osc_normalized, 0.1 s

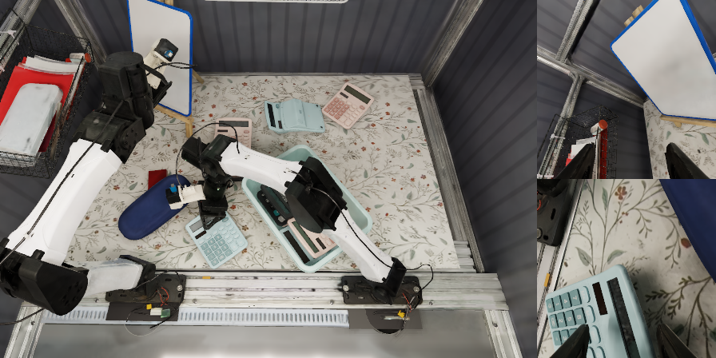R 179 161 49, -44 33 -83, 89 30 -35, 55. L 403 279 365, 91 31 -28, -2 -63 -78, 58. Camera -126 -18 870, 46 1 -89, 1 -100 0

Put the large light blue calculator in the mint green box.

[0.022, -0.016, -0.033, -0.017, 0.007, -0.002, -0.27, 0.000, 0.000, 0.000, 0.000, 0.000, 0.000, -0.31]
